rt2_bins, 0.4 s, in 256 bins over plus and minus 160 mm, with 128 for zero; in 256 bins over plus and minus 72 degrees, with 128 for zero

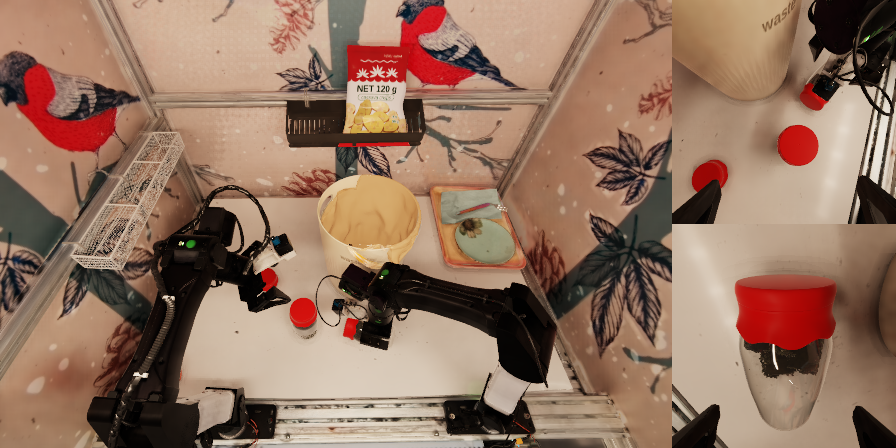R 196 -50 87, 6 -3 -100, 96 -26 6, 93. L 234 186 264, 20 -60 -77, -94 -34 2, 94. Camera -121 60 889, 64 -1 -77, -2 -100 0

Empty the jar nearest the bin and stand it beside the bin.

0 129 128 102 128 128 128 0 128 128 128 128 128 128 1
